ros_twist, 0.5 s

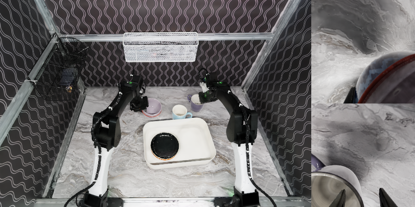R 578 -247 73, 45 1 -89, 17 -98 7, 45. L 484 127 90, 14 -27 -95, 8 -96 28, 19. Camera -107 57 894, 62 0 -78, 0 -100 0

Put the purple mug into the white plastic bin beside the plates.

right_twist: {linear: {x: 0.001, y: -0.001, z: -0.002}, angular: {x: 0.00, y: 0.00, z: 0.00}}
right_gripper: {position: 0.046}
left_twist: {linear: {x: -0.212, y: -0.064, z: 0.037}, angular: {x: 0.02, y: 0.20, z: -0.01}}
left_gripper: {position: 0.000}
